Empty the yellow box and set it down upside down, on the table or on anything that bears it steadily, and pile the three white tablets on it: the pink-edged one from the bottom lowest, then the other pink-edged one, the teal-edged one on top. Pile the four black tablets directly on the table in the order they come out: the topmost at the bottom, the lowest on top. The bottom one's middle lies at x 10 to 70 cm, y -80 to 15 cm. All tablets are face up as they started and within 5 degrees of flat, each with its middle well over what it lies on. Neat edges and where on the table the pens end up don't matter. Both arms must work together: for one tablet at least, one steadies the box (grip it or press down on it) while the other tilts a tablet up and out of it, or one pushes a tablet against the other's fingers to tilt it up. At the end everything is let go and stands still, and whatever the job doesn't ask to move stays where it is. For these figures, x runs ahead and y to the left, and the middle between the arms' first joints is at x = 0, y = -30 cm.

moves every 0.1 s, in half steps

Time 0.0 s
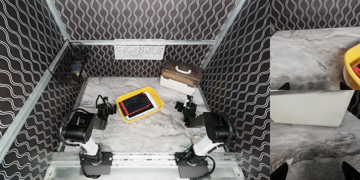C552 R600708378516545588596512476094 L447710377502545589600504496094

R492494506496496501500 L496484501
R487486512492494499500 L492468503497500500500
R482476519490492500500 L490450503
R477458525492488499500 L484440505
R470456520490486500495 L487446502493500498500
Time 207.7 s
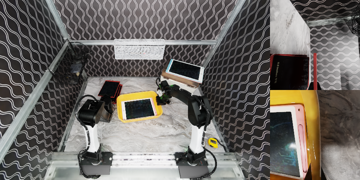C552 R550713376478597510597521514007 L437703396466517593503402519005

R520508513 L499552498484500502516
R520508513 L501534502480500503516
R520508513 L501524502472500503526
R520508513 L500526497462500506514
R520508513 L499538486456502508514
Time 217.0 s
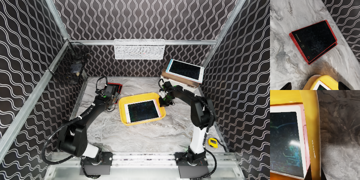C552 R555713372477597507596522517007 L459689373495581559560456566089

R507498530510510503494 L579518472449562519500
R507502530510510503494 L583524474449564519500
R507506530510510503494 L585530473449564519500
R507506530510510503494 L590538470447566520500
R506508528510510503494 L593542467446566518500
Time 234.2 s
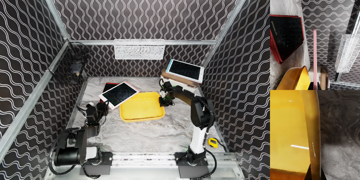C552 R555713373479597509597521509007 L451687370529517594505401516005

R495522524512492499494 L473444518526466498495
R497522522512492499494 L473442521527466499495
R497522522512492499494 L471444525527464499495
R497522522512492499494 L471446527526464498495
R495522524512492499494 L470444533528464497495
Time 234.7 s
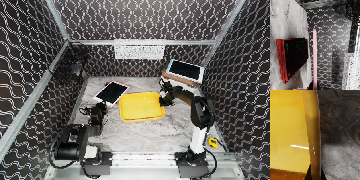C552 R555713373479597509597521509007 L441691372497521598505402521005

R495522524512492499494 L469436539530464497495
R497522522512492499494 L470448543532464499495
R497522522512494499494 L474460542530468497495
R495522524512492499494 L487458535529480495495
R497522522512492499494 L501460527528494494495
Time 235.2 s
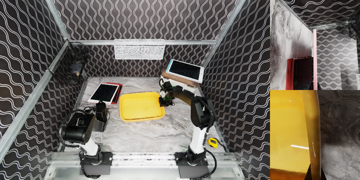C552 R555713373479597509597521509007 L432698376468523592505404526005

R497522522512492499494 L517456525531506491495
R497522522512492499494 L526462528530514490495
R497522522512492499494 L532466526527518489495
R497522522512494499494 L534464525526520491495
R495522524512492499494 L534466525524520492495
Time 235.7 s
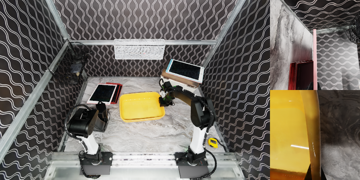C552 R555713373479597509597521509007 L430701377464521591504403524005

R495522524512492499494 L535470523522520493495
R495522524512494499494 L534472522520520493495
R497522522512492499494 L534476522518520494495
R497522522512492499494 L533478520515520494495
R497522522512492499494 L534476519514522495495
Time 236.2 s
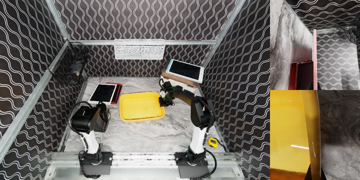C552 R555713373479597509597521509007 L430703378463520591503403522005

R497522522512492499494 L533474517514522495495
R497522522512492499494 L535474516514522495495
R497522522512494499494 L535474516514522495495
R495522524512492499494 L535474516514522495495
R497522522512492499494 L535474516514522495495
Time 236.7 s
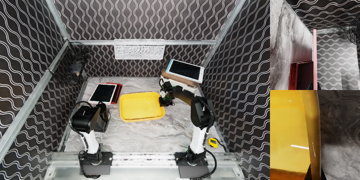C552 R555713373479597509597521509007 L430703378463519591503403522005

R497522522512492499494 L535474516512522496495
R497522522512494499494 L532474516512520496495
R495522524512492499494 L528474514512516496495
R497522522512492499494 L520478510510512497495
R495522524512492499494 L513484508507508500495
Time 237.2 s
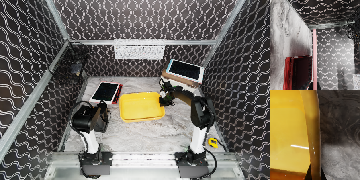C552 R555713373479597509597521509007 L434700379471516594503402518005

R495522524512492499494 L506490505504504499495
R495522524512494499494 L502496503
R495522524512492499494
R497522522512492499494
R495522524512492499494
R495522524512492499494
R497522522512494499494
R497522522512494499494
R495522524512492499494
R497522522512492499494 L501518502496494501495
R497522522512494499494 L504534505492488503495
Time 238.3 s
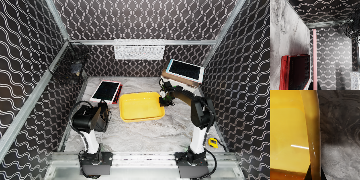C552 R555713373479597509597521509007 L435700380472515595503401517005

R495522524512494499494 L504538505492490503495
R495522524512492499494 L496534498494490502495
R500494523517496500494 L488524494491492502515
R501466524522500503494 L488524494484492502515
R504436535536500505494 L488540494475494504528
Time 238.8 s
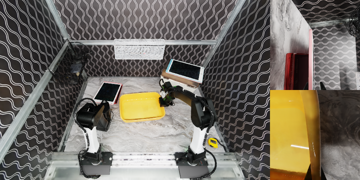C552 R556713372479597509598520509007 L437704382470517594504402519023

R505408546549500508494 L490558490466494505517
R500392570561496511494 L491576484462496506518
R492378596576492518494 L490588480461496505510
R483368620589488521494 L486578458466496505510
R477358638599484525494 L484570436471496505506
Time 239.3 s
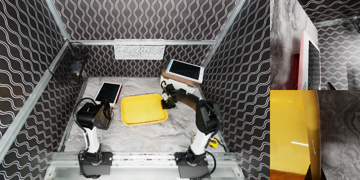C552 R559711367481597514598517512007 L437709382469525592505404528048

R473350653606482527494 L481558412471496505508
R471344657609480528494 L479544396474496505506
R470340659610480529494 L479520406477496503508
R468334657611478531494 L481506422480496503505
R470332659613478533494 L484512439472496503500
